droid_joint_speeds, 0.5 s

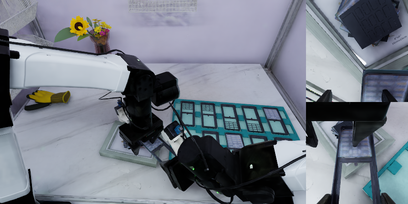R joints 78 57 18 -4 28 23, 133 -60 84, 58 53 -62, 67 -74 0, 54. L joints -57 105 79 -65 2 -100, 176 22 84, -4 -1 -100, 68 -73 -2, 56. Camera -148 -32 558, 73 5 -68, 5 -100 -2

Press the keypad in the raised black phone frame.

[0.00, 0.00, 0.00, 0.00, 0.00, 0.00, 0.58, 0.00, 0.00, -0.01, 0.01, 0.00, 0.00, 0.40]
